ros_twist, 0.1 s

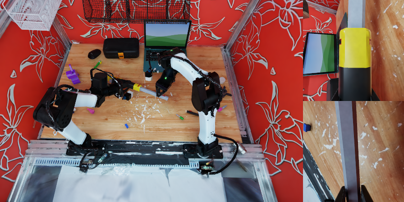R 283 -71 106, -34 32 -88, 79 -42 -45, 20. L 352 105 88, 55 -74 -39, -44 13 -89, 33. Camera -154 -33 869, 46 0 -89, 2 -100 1

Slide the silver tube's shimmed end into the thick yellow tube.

right_twist: {linear: {x: 0.016, y: 0.035, z: 0.002}, angular: {x: 0.02, y: 0.00, z: 0.06}}
right_gripper: {position: 0.016}
left_twist: {linear: {x: 0.006, y: 0.007, z: 0.000}, angular: {x: 0.00, y: 0.00, z: 0.00}}
left_gripper: {position: 0.021}
